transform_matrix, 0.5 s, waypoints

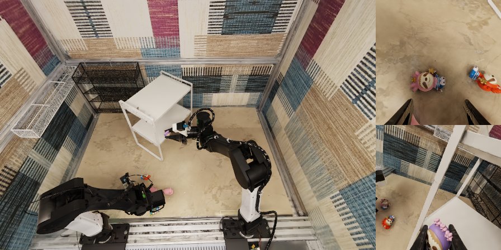R 368 30 232, 1 100 -7, 94 2 34, 27. L 172 200 40, 60 38 -70, 59 -80 6, 62. Camera -117 -60 898, 63 -1 -78, -3 -100 -1
right matrix: -0.345 0.939 0.007 0.368 0.068 0.017 0.998 0.030 0.936 0.344 -0.070 0.232; gripper: 0.027
left matrix: 0.543 0.590 0.598 0.172 0.453 -0.805 0.383 0.200 0.707 0.063 -0.704 0.040; gripper: 0.062

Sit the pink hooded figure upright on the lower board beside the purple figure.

right matrix: -0.271 0.962 -0.046 0.375 0.072 0.068 0.995 0.038 0.960 0.266 -0.088 0.208; gripper: 0.020
left matrix: 0.526 0.582 0.620 0.169 0.325 -0.811 0.486 0.216 0.786 -0.054 -0.616 0.044; gripper: 0.064
